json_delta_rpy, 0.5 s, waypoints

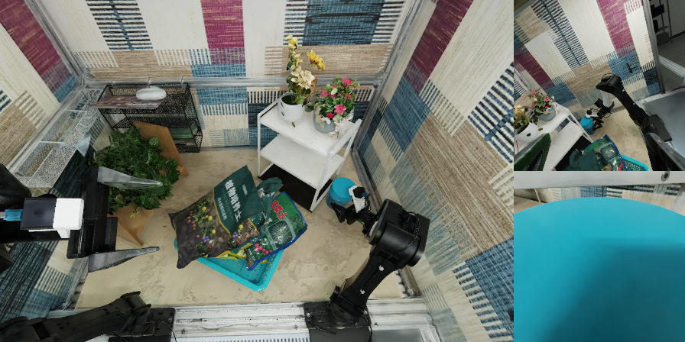R 379 -404 81, 83 49 -27, 51 -86 0, 83. L 65 95 582, 4 -100 -5, -90 -2 -43, 91. Camera -105 -58 893, 62 -1 -78, -3 -100 -1

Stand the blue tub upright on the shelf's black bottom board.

{"right": {"position": {"x": 23.4, "y": 26.4, "z": -5.3}, "rotation": {"roll": 1.0, "pitch": -1.5, "yaw": 12.3}, "grip": 0.84}, "left": {"position": {"x": -0.1, "y": 0.0, "z": 0.1}, "grip": 0.98}}
